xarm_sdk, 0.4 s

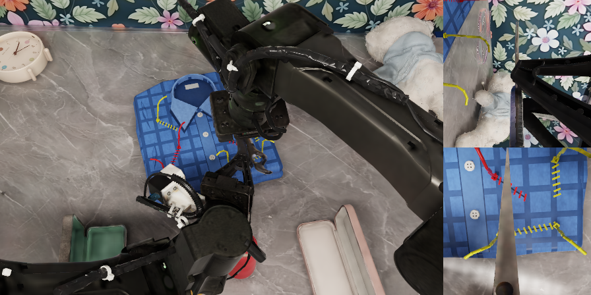R 361 -42 169, 24 4 -97, 18 -98 0, 46. L 299 -37 169, 94 -29 -18, 19 3 98, 8. Camera 1 -3 702, 52 -1 -85, 0 -100 1
right.set_servo_cartesian([360.9, -41.8, 169.1, 179.9, -13.9, 10.4])
right.set_gripper_position(421)
left.set_servo_cartesian([299.3, -36.9, 169.4, 100.2, 4.5, 74.0])
left.set_gripper_position(72)

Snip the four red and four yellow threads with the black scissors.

right.set_servo_cartesian([378.9, -36.1, 213.8, 173.8, -27.6, 28.6])
right.set_gripper_position(420)
left.set_gripper_position(0)
